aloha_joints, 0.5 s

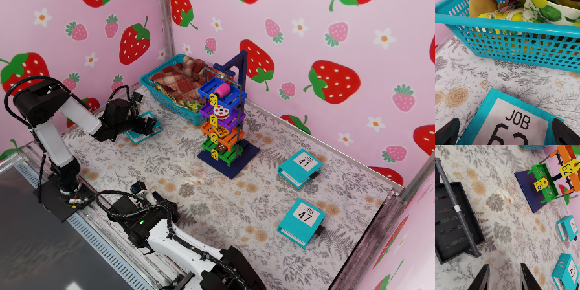R joints 92 57 39 -46 47 9, 116 -93 152, 72 31 -62, 69 -44 58, 33. L joints -4 90 22 38 -15 -5, 370 331 63, 85 22 -48, 23 -97 -4, 95. Camera -173 -534 1025, 49 43 -76, 65 -76 -1
[-0.062, 1.569, 0.377, 0.668, -0.266, -0.094, 1.00, 1.602, 0.997, 0.672, -0.800, 0.818, 0.158, 0.34]

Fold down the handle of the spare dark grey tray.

[-0.062, 1.569, 0.377, 0.668, -0.266, -0.094, 1.00, 1.677, 1.218, 0.768, -0.633, 0.812, -0.074, 0.34]
